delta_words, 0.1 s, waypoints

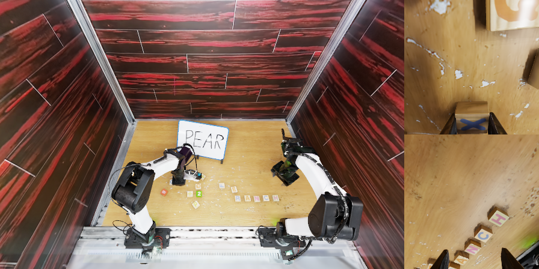R 377 775 339, 0 100 -1, 55 -1 -84, 51. L -120 871 370, -2 100 -1, 0 -1 -100, 29. Camera 891, 0 78 63, 100 0 0

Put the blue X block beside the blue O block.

R right 0 tipaway 0 open 1 L ccw 1 tipright 1 open 13
